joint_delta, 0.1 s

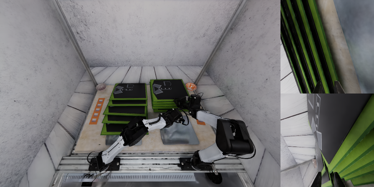R joints -2 93 47 16 -30 78, 443 -239 136, 77 46 -44, -41 -17 -90, 21. L joints -63 139 105 -10 -29 65, 362 -199 53, 73 -32 -60, -54 26 -80, 15. Camera -59 61 801, 66 0 -75, 0 -100 -1

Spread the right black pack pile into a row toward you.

R500500500500500500501 L499498494499501500501
